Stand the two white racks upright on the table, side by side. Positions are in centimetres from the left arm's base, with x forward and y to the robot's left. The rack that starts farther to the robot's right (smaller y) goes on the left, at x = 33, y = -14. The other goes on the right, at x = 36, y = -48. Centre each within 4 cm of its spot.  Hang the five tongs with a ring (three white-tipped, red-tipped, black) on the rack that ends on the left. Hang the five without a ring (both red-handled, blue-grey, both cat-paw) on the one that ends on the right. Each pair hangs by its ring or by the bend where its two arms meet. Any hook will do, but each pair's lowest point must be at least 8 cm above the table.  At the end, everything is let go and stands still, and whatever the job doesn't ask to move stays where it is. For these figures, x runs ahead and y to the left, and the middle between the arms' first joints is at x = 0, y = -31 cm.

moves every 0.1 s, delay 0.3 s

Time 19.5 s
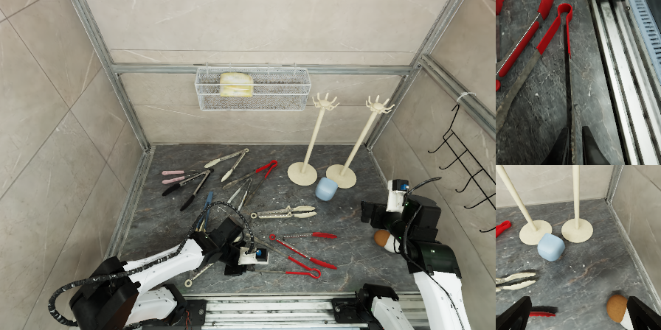C550 R604661345511556582599500487095 L507705310564577491488499401014

R493503509497500502460
R486506518494499504460
R473511533489500507460
R467510544487504508469
R459509552487508508478
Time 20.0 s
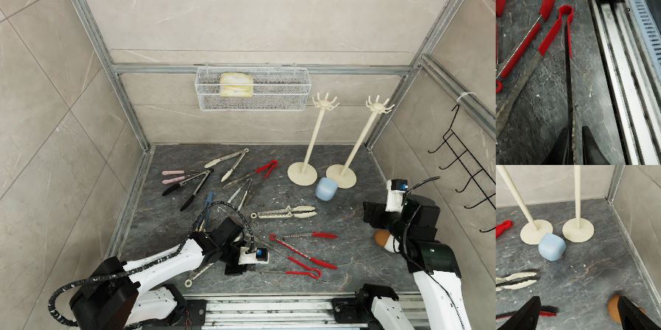C550 R602662347509558581599500489066 L507705310564576492488500401014

R457511555487512507494
R455514554489515506500
R454513552491517505500
R453516549493518503500
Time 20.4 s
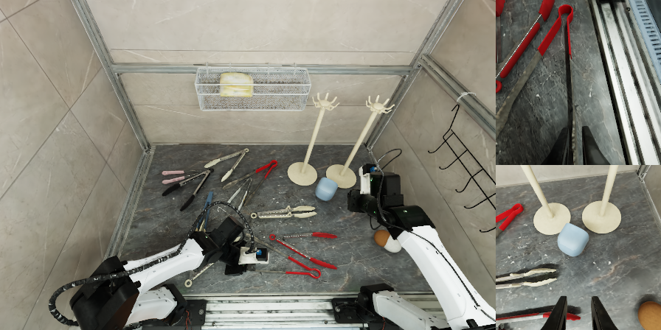C550 R588670361501573568600506492025 L507705310564576492488500401014

R452521547493518502500
R453526544494518501500
R453528542495518501500
R453530541497518501500
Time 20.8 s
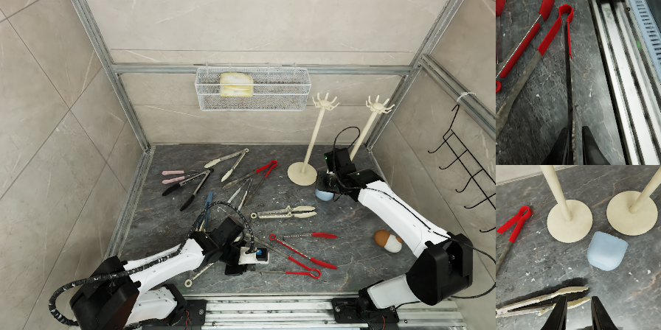C550 R569677380502581559598510483025 L507705310564576492488500401014

R452531540498518500500
R452534538500518500500
R453537536501518500500
R460536528502516500500
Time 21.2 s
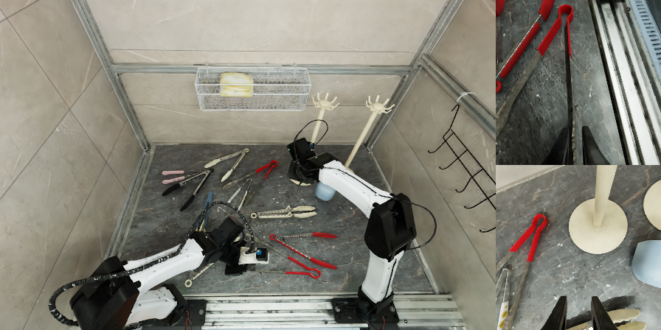C550 R549687396506584554595513470025 L507705310564576492488500401014

R466535524503515500500
R479527514502513499500
R488519509502511498500
R500512501500508497500
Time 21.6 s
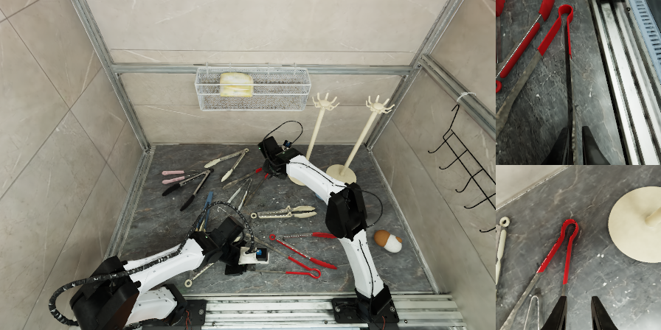C550 R529698410508583556589519459025 L507705310564576492488500401014

R506507498500506496500
R509505496499504495500
R509505496499503494500
R508505496499503494500
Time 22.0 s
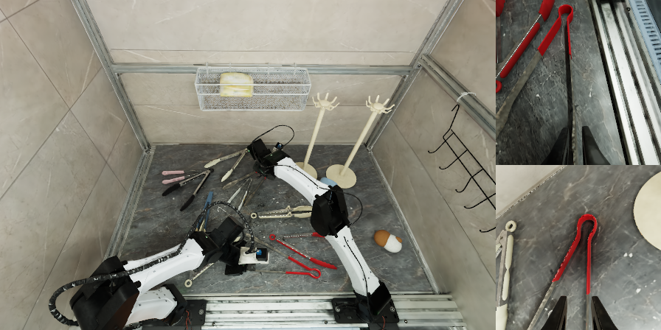C550 R522704414509581558585524453025 L507705310564576492488500401014

R508505496499503494500
R507505496498502495500
R504505497499501496500
R502504498
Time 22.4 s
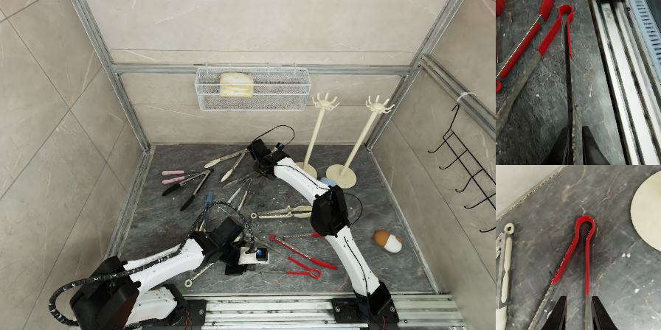C550 R523703414511581558585523452025 L507705310564576492488500401014

R500503498
R499502499
R500503499
R500502500
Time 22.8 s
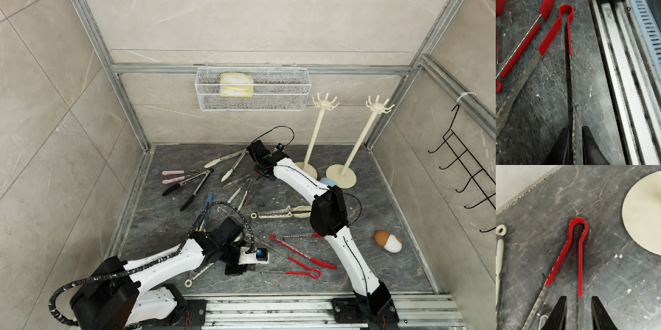C550 R525704413515581557585520451025 L507705311564576492488500401014

hold
hold
hold
hold
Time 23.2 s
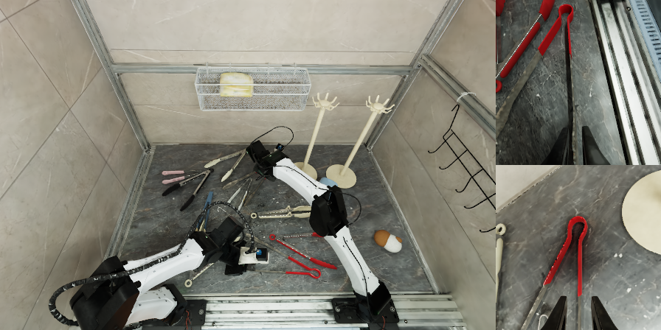C550 R524704413515581557585519451025 L507705311564576492488500401014

hold
R499507505503501499500
R497515509505503497500
R496522512507504496500
R495527512508504495500
R496521510507503498500
R497513508507502500500
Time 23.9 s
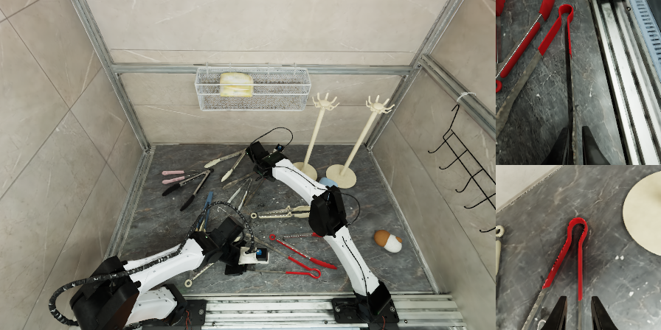C550 R525707414517580558585518450025 L507705311564576492488500401014

R499511506505501501500
R499512505504501501500
R498504505504501501500
R498500505504501501500
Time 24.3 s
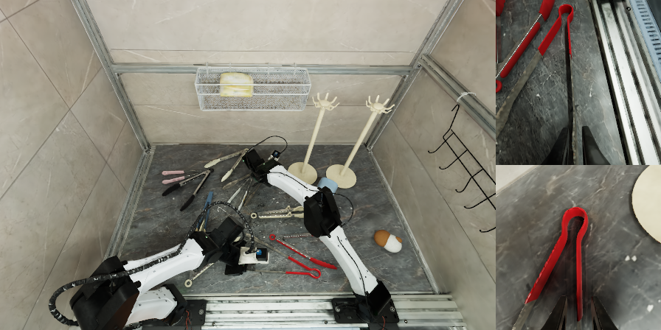C550 R524717415521577560584516449025 L507705311564576492488500401014

R500501503503501501493
R500502502502501500493
R500503501501500500490
R500500501501500500493
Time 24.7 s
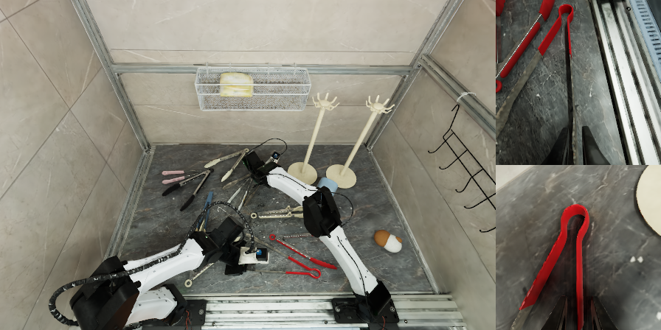C550 R523718416521576562584518449024 L507705311564576492488500401014

R500501501501500500492
R500501500501500500495
R500502500501500500490
R500501500500500500492
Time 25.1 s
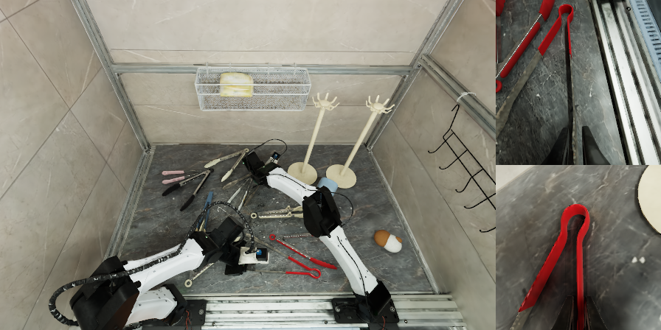C550 R523719417521575562584519449012 L507705311564576492488500401014

hold
hold
hold
R499487500
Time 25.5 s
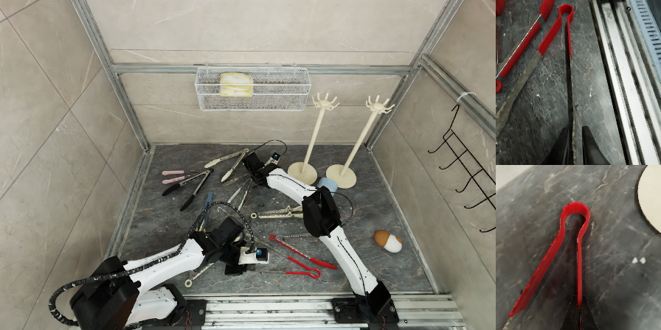C550 R524719417521575563584519449003 L507705311564576492488500401014

R499475500
R501457496
R502442494
R504444491
R504440490503500502497
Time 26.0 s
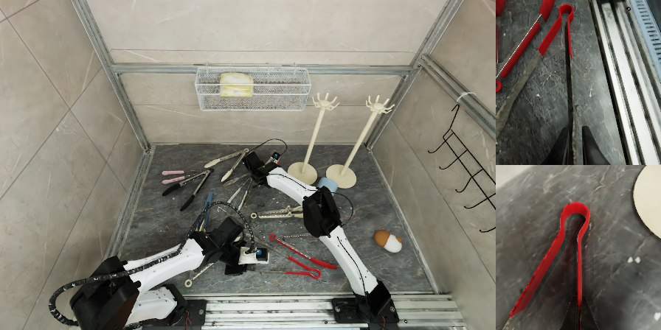C550 R524717416522576562584517448003 L507705311564576492488500401014

R500443496505500504497
R498451499506500505497
R498465500505500504497
R498472501504500503497
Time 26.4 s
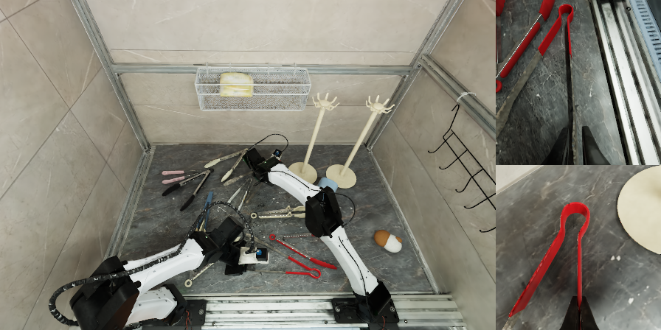C550 R526711413524577559584513448003 L507705311564576492488500401014

R498473501504500503497
R498473501504500503497
R497473502505500504497
R497475503505500504497
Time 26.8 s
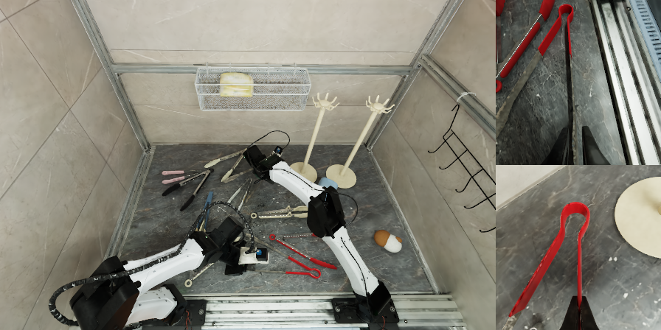C550 R526707413524577559584514448003 L507705311564576492488500401014

R498483503504500503497
R498496502
R499507501
R500510501
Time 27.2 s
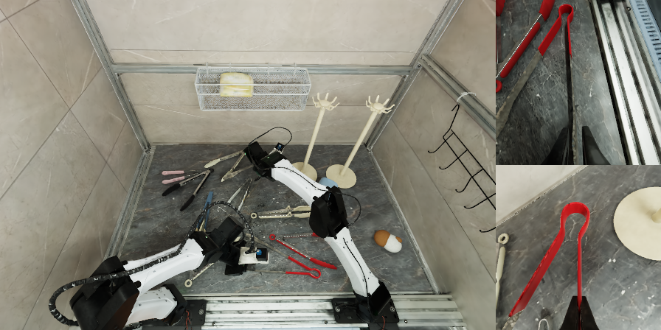C550 R526700413522575562584518449003 L507705311564576492488500401014

R500510500
R500509500
R501509500
R501507500
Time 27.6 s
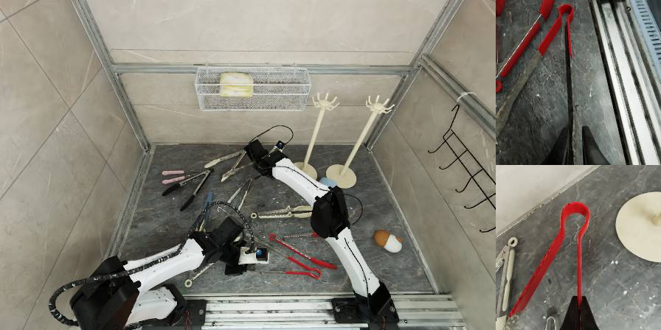C550 R525698413520574564584520449003 L507705311564576492488500401014

R501507499
R500506499
R500506500
R500504500
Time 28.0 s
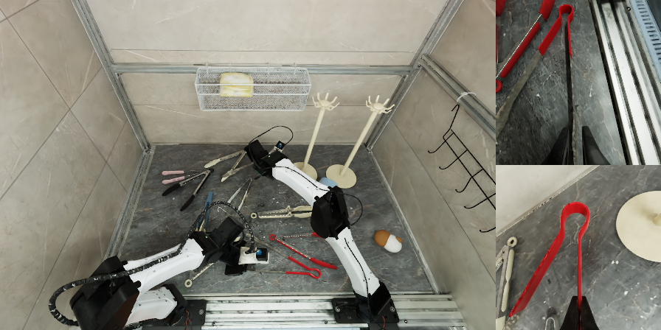C550 R525699413520574564584520449003 L507705311564576492488500401014

R500504500
R500504500
R500504500
R500502500
hold
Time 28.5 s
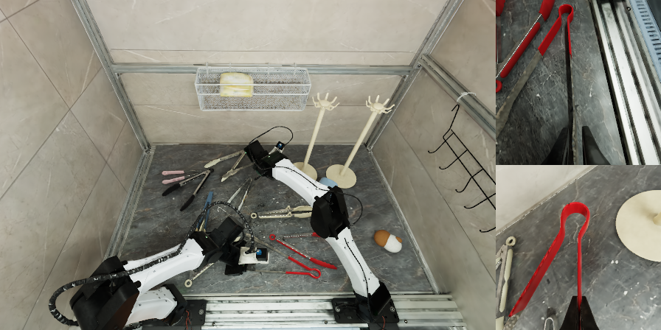C550 R525699413521575563584520449003 L507705311564576492488500401014

hold
R500498500
R500498500
R500498500
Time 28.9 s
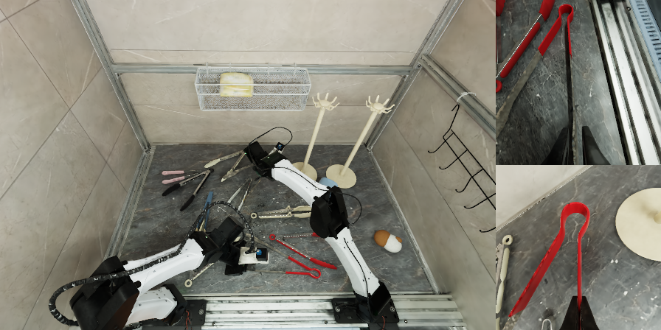C550 R525701413521575563584519449003 L507705311564576492488500401014

R500498500
R500498500
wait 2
R509494493497500499497
R517491485495499499497
R531483467491496497497
R541470454489494498497
R548451449492492500497
R552443451495492502497
R562451455497492501497
R567462460497492501497
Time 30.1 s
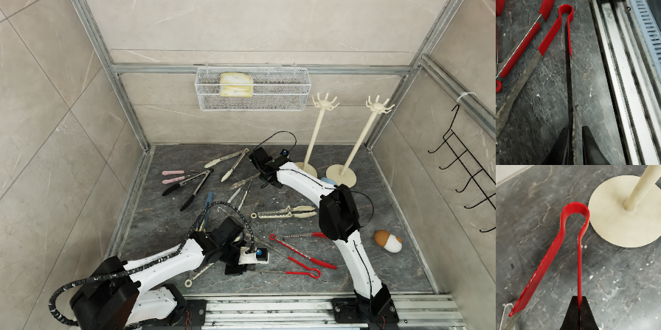C550 R534702401524581553586507450003 L507705311564576492488500401014

R574475471499493500497
R578481480500494500497
R579487489502494501497
R578490495504494501497
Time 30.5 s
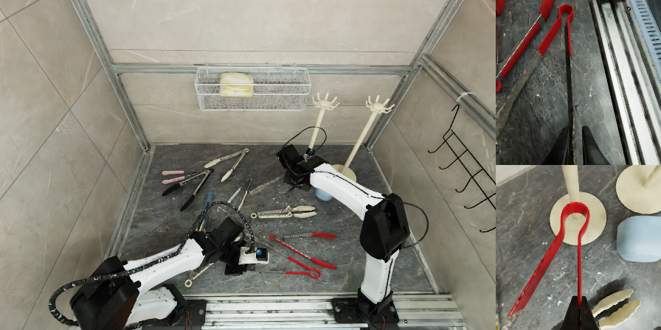C550 R555686386522583551588505453003 L507705311564576492488500401014

R576496498505494501497
R574500500506494501497
R572507502506493500497
R571511503507492499497
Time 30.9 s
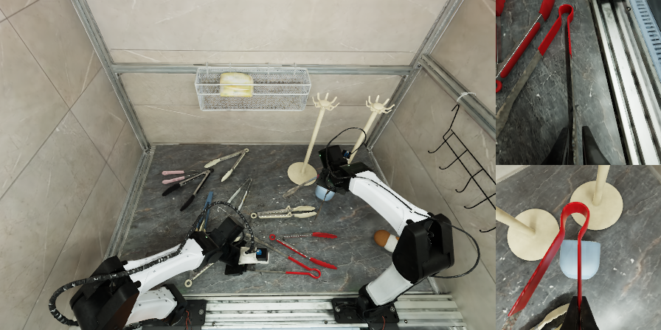C550 R585683381524583550587505451003 L507705311564576492488500401014

R567520505507491498497
R564526508508490496497
R550531515508490495497
R539538521507490494497
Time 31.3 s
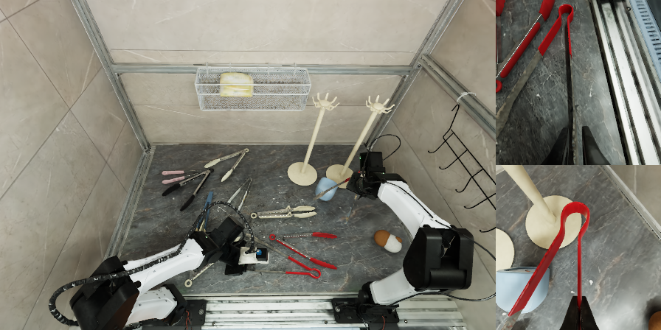C550 R612689379526583549585504448003 L507705311564576492488500401014

R523534523506491494497
R512524522506491494497
R506507518507493496497
R503497514508495497497
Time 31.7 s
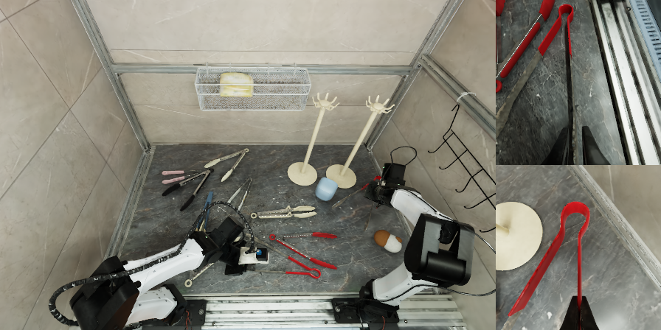C550 R631702380529581550586500449003 L507705311564576492488500401014

R501496508506496499497
R500498505504496500497
R499500502503497501497
R499501502503497501497
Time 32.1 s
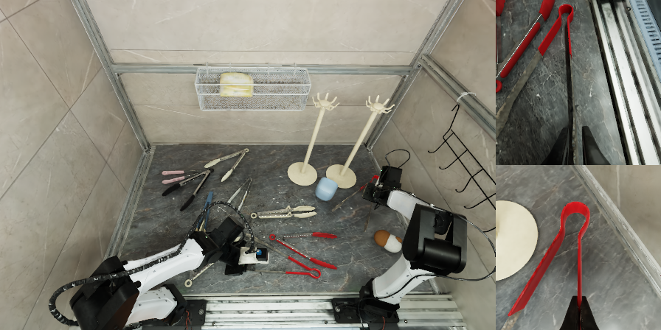C550 R633706384531578554588498453003 L507705311564576492488500401014

R499501501502498501497
hold
R499498502
hold
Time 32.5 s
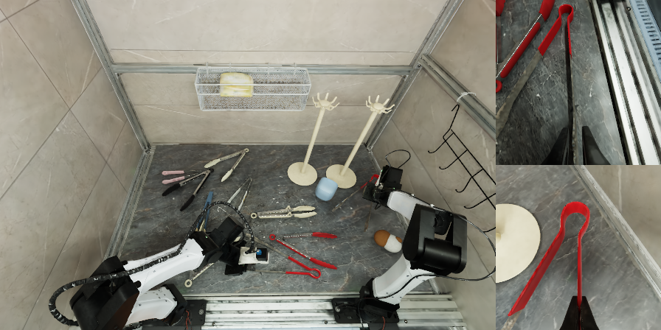C550 R633706384530578556589499454003 L507705311564576492488500401014

hold
hold
hold
R501510501
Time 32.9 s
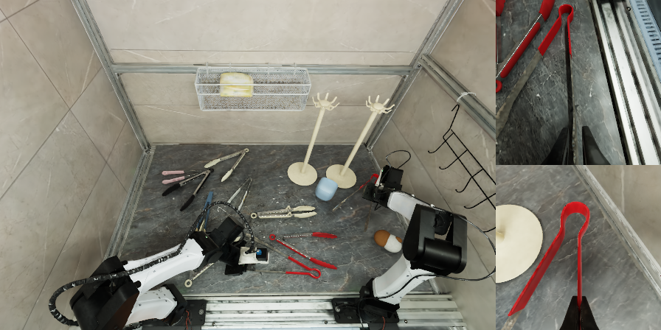C550 R633706385529577557589500455003 L507705311564576492488500401014

R502521504
R503530505
R503536504
R502530503
R502522504
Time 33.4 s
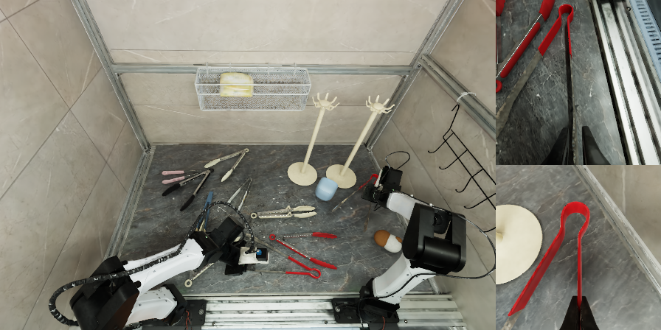C550 R633708385529577557589500455003 L507705311564576492488500401014

R502511506
R502505505
R501502504502500499514
R501503502
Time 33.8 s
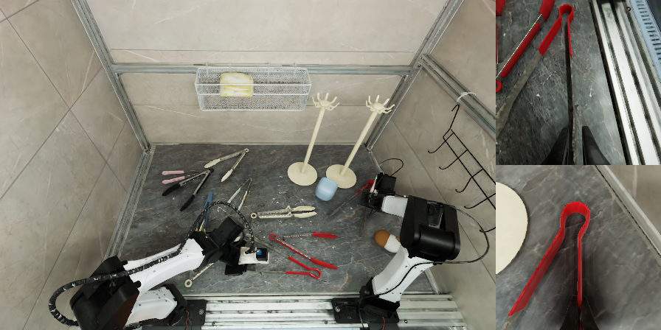C550 R633718385528578556589500455003 L507705311564576492488500401014

R500504500
R499507497498500501491
R499508495497500501490
R499508496497500501495
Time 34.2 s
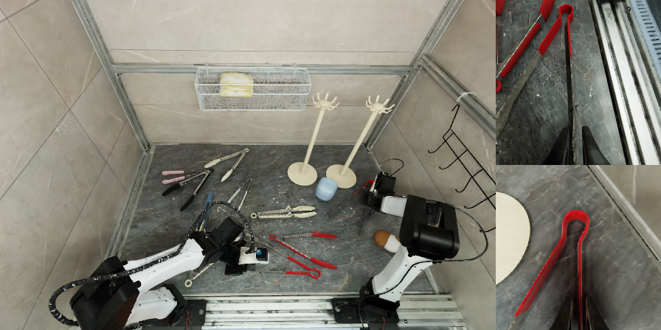C550 R634717387529575559589500455015 L507705311564576492488500401014

R498508496497500501500
R499508496497500501500
R498507495497500501500
R498507495497500501507
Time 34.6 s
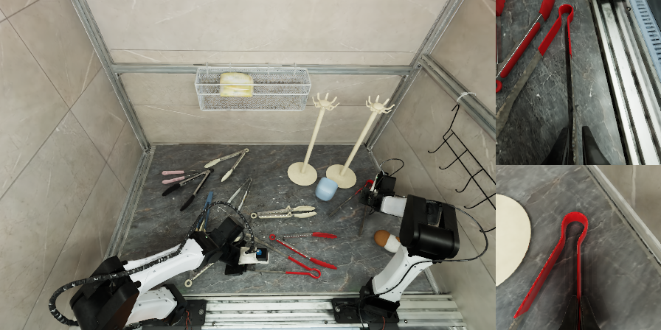C550 R634717388529575559589500455005 L507705311564576492488500401014

R498507495496500501507
R498506495497500501505
R500498500
R500496501
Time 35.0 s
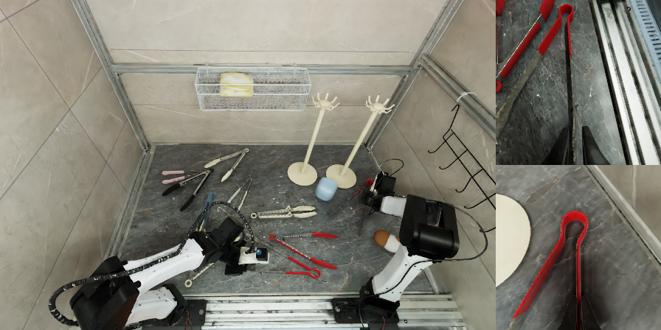C550 R634718387529576558589500455008 L507705311564576492488500401014

R500496501
R500496501501500499510
R500496501501500500510
R500496501501500500506
R500496501
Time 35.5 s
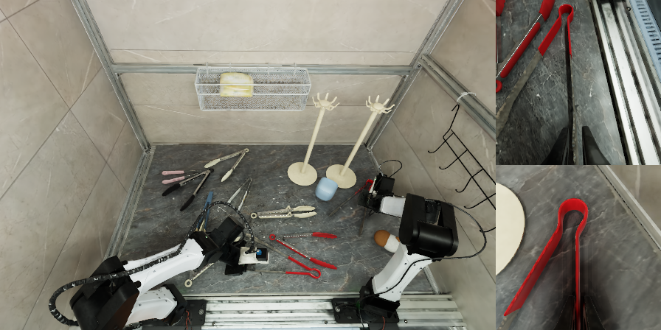C550 R634720386529577557589500455013 L507705311564576492488500401014

R499496501
R500496501
R500486501
R500477501
R500464501
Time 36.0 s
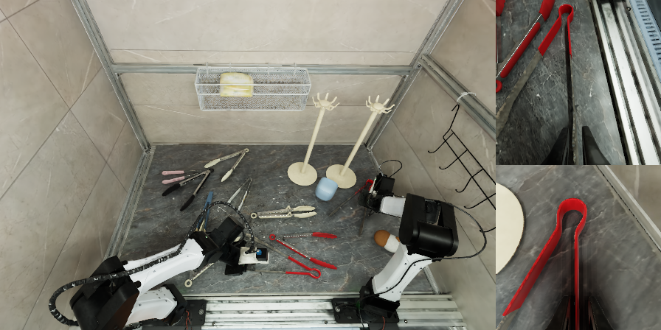C550 R634720386529577557589500455020 L507705311564576492488500401014

R501454502503500499500
R501455504503500498500
R501461504503500498500
R502477503
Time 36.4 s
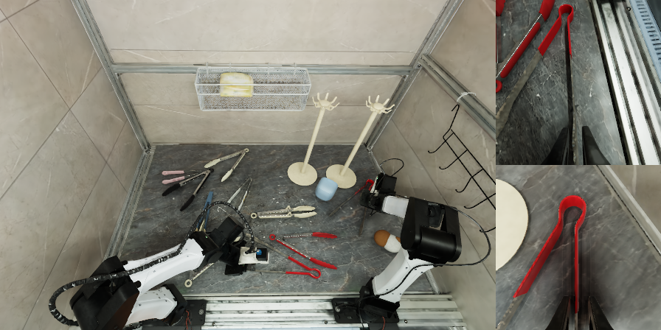C550 R633716384528579555589500455020 L507705311564576492488500401014

R503488503
R503491505
R503489508503500498500
R504488509504500498500
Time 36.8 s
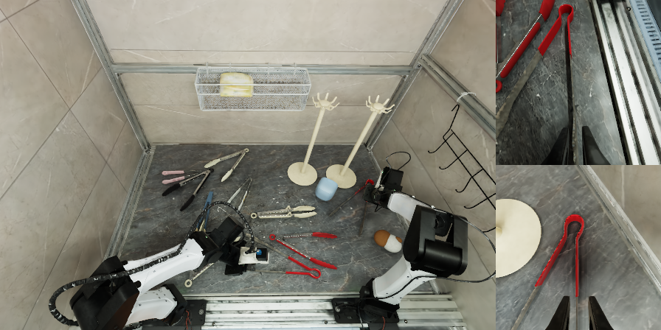C550 R632707383528578556589500455020 L507705311564576492488500401014

R504487510504500498500
R504488510504500498500
R503490508504500498500
R502495504
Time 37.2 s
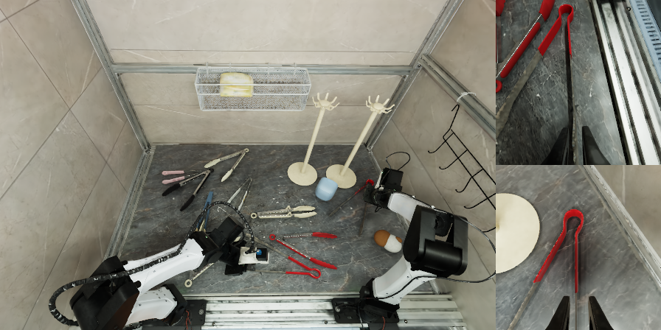C550 R632707382527579554589500455020 L507705311564576492488500401014

R501497502
R501498502
hold
hold
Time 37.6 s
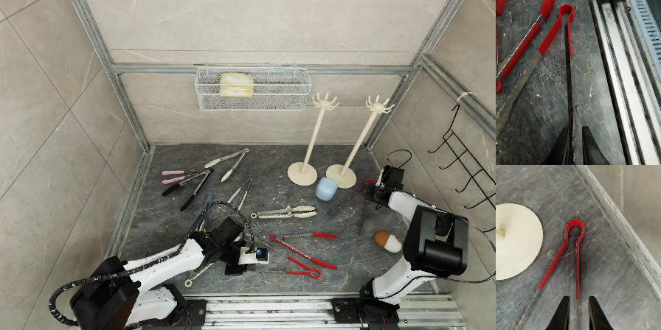C550 R633705384528578557589500455020 L507705311564576492488500401014

hold
hold
R500501498
R500502498
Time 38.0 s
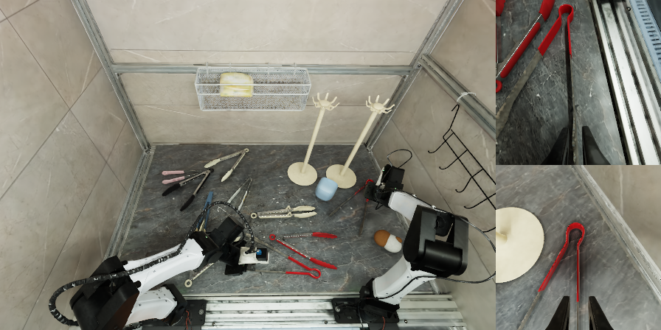C550 R633704385529576558590500455020 L507705311564576492488500401014

R499502498
R499503498
R499503498
R490501496497495500525
R480499495495490500525
R461494492493480499514
R444492489490471499500
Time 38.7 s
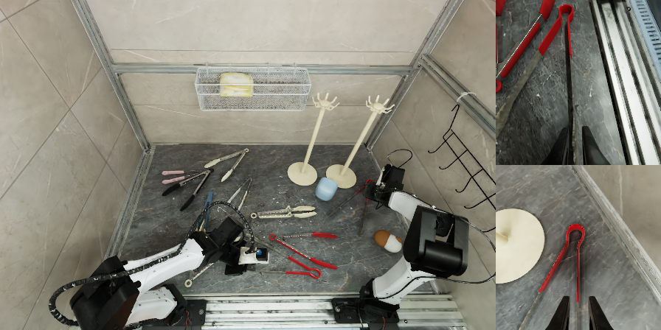C550 R633704385529576558590500456026 L507705311564576492488500401014

R429491484488463499500
R423492480486459499500
R420496477486457499500
R420497477486456499500
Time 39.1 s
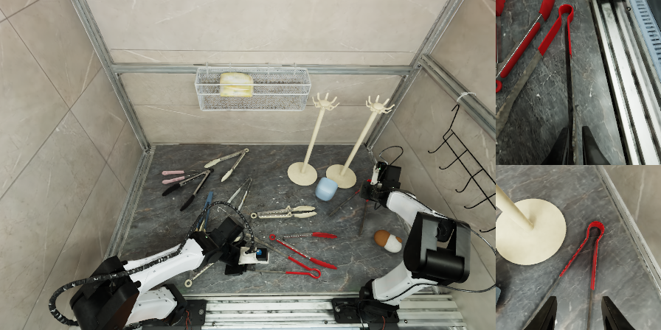C550 R623700384521577560596496473045 L507705311564576492488500401014

R422496480487455499500
R423495482489455500500
R423498483490455500500
R423504481489455500500
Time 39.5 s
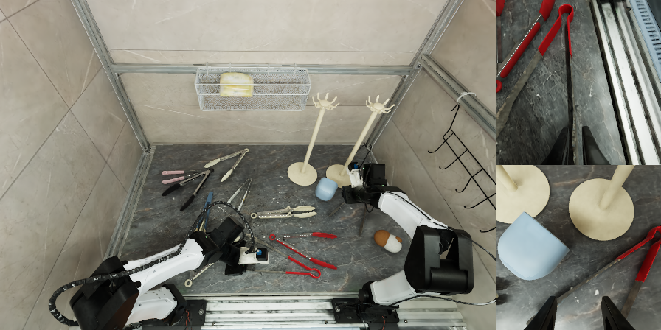C550 R599697379498584555598492516045 L507705311564576492488500401014

R423511481489454500500
R423516481489455500500
R423518481490455500500
R422518481491455501500
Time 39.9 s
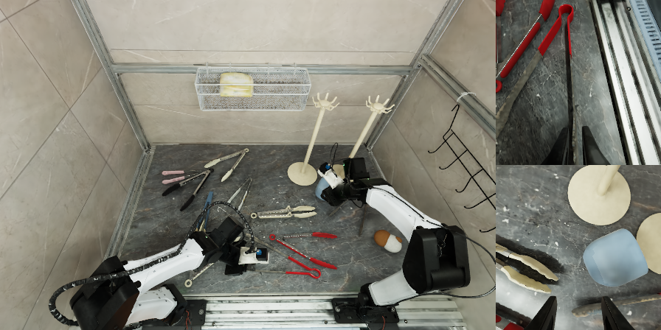C550 R575694376477587545581492558045 L507705311564576492488500401014

R422519480492454502500
R422521478492455502500
R430521476493458502500
R437520475493462502500
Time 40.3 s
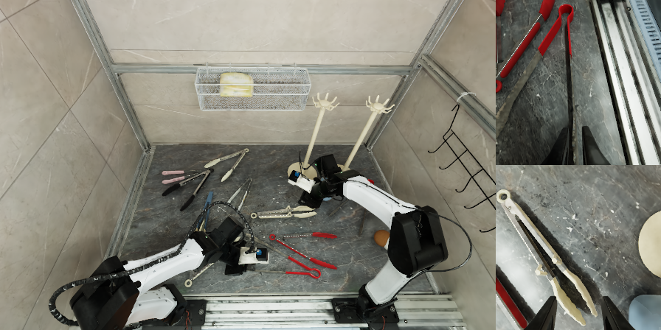C550 R551698372463589526547494588045 L507705311564576492488500401014

R455517477493471502500
R468514480493478502500
R483510483493486501500
R491508486493492500500
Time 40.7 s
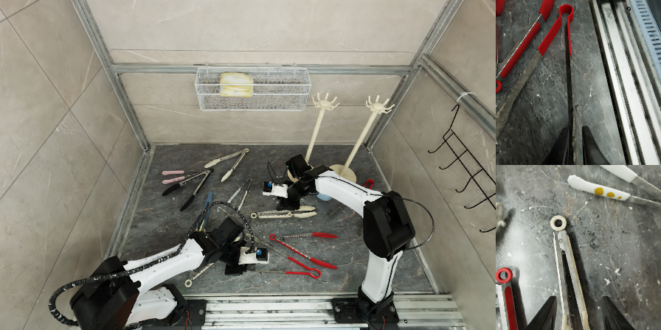C550 R529703369456589507508496600045 L507705311564576492488500401014

R495507487493495500500
R496507488493497500500
R496508488492497500500
R496508488492498500500
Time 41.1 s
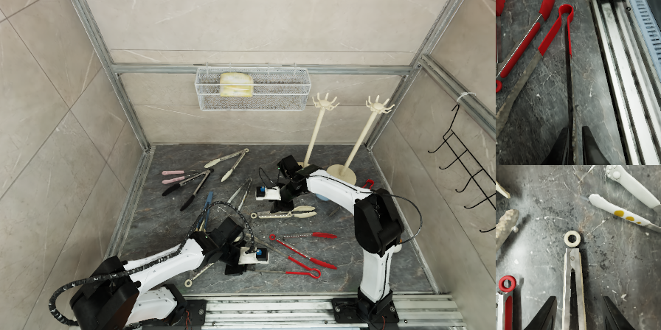C550 R524704367454589502495495600045 L507705311564576492488500401014

R496507490493498500500
R498505492495499500500
R499501496
hold
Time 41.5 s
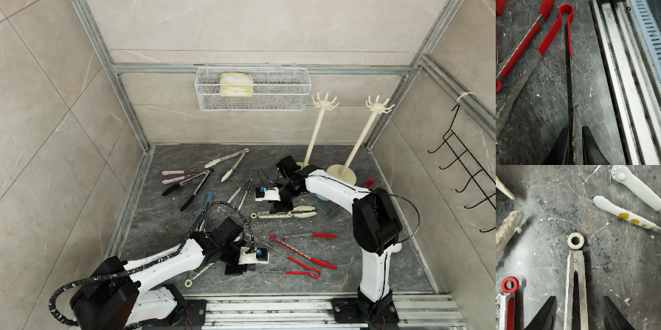C550 R523705366454589499493498600045 L507705311564576492488500401014

hold
hold
hold
hold
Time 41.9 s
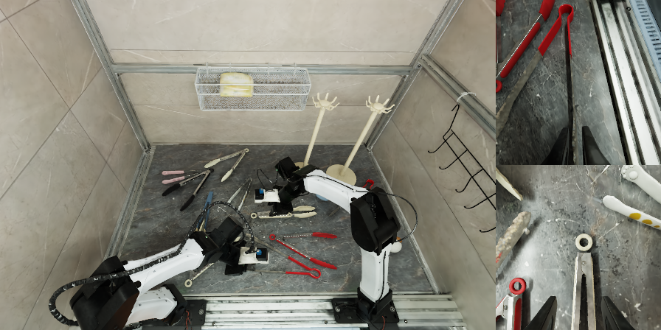C550 R523706364454589495492502600045 L507705311564576492488500401014

R497511503
R493522505
R493530505500501500500
R494532504
R497528502
R499526501
R500519501
